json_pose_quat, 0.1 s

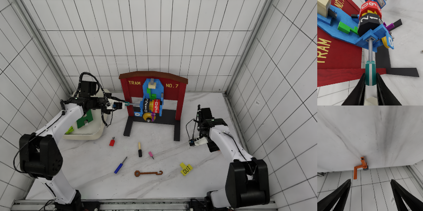R 294 -354 115, 24 -44 -86, 97 18 18, 86. L 447 124 226, 41 -76 -50, -71 8 -70, 22. Camera -120 -62 880, 64 0 -76, 0 -100 0
{"right": {"position": [0.294, -0.354, 0.115], "rotation": [0.245, 0.632, 0.730, -0.090], "gripper": 0.086}, "left": {"position": [0.447, 0.124, 0.226], "rotation": [0.030, 0.460, -0.735, 0.498], "gripper": 0.022}}

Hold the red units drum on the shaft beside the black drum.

{"right": {"position": [0.289, -0.363, 0.092], "rotation": [0.220, 0.613, 0.752, -0.104]}, "left": {"gripper": 0.000}}
